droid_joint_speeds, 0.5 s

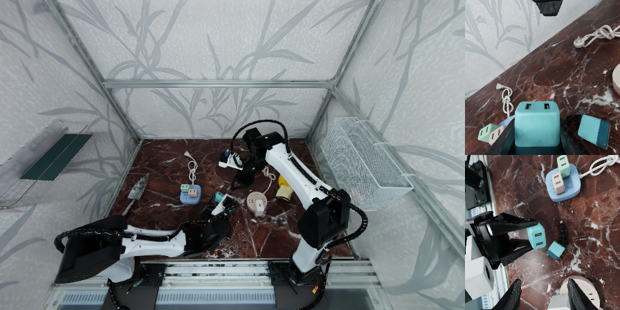R joints 25 102 100 -79 -34 -44, 281 -70 223, -13 55 -83, 93 -23 -29, 48. L joints -73 95 41 22 -63 2, 247 1 141, 96 -10 -27, -23 -83 -51, 40. Camera -48 -58 797, 64 0 -77, 0 -100 0

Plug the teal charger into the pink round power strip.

[0.00, 0.06, 0.09, -0.06, -0.05, -0.11, 0.47, 0.06, 0.08, -0.14, 0.70, 0.20, 0.60, 1.00]
